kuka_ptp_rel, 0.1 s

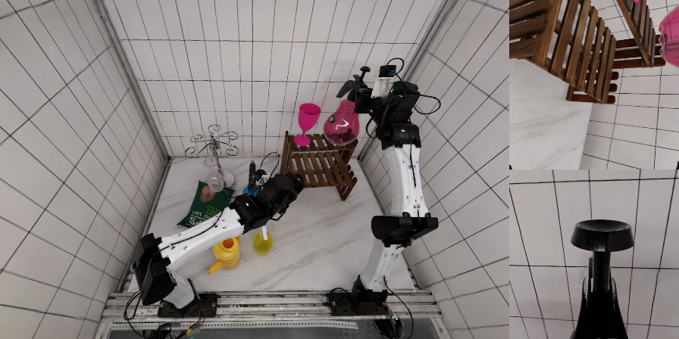R joints -2 114 144 -32 -6 2, 551 -300 534, 100 7 -3, 7 -100 -3, 26. L joints -56 87 80 -20 -17 -85, 300 -58 310, 70 -55 -45, 20 -45 87, 93. Camera -117 84 894, 65 -2 -76, -1 -100 2

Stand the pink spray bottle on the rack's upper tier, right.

R: PTP_REL {A1 0.13, A2 -1.00, A3 -2.76, A4 1.85, A5 0.62, A6 0.29}
R: GRIP(0.0)
L: GRIP(92.8)
